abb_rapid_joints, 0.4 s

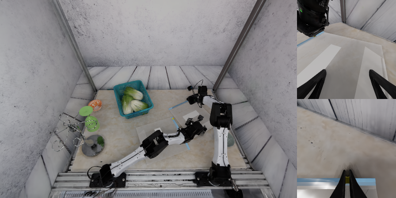R joints -4 144 110 -17 -22 -24, 620 -291 18, 62 32 -72, 46 -89 1, 11. L joints -65 165 130 12 -23 -10, 374 -314 15, 73 -58 -36, -63 -78 -1, 96. Camera -134 73 878, 66 -1 -75, -1 -100 0
T_ROB_R: MoveAbsJ [-3.7,144.2,109.7,-16.6,-22.0,-24.3], vmax, fine, tool0;
T_ROB_R: g_MoveTo 10.6;
T_ROB_L: MoveAbsJ [-64.6,164.7,129.6,11.7,-23.4,-10.0], vmax, fine, tool0;
T_ROB_L: g_MoveTo 95.7;

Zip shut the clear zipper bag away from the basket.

T_ROB_R: MoveAbsJ [2.8,138.2,98.4,-9.0,-19.2,-18.3], vmax, fine, tool0;
T_ROB_R: g_MoveTo 4.8;
T_ROB_L: MoveAbsJ [-64.1,165.8,128.6,9.7,-23.1,-10.1], vmax, fine, tool0;
